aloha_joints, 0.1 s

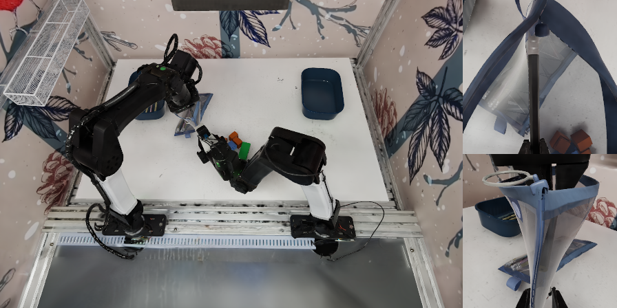R joints 65 116 43 66 31 -5, 290 92 120, 84 53 -12, 55 -82 15, 15. L joints -27 100 87 -54 -7 -49, 384 139 164, 40 -4 -92, 36 -91 20, 6. Camera -198 -36 882, 47 3 -88, 1 -100 -2
[-0.464, 1.754, 1.524, -0.938, -0.128, -0.849, 0.07, 1.136, 2.023, 0.757, 1.146, 0.549, -0.096, 0.17]

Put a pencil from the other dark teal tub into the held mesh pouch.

[-0.462, 1.786, 1.540, -0.949, -0.100, -0.837, 0.00, 1.136, 2.023, 0.757, 1.146, 0.549, -0.096, 0.00]
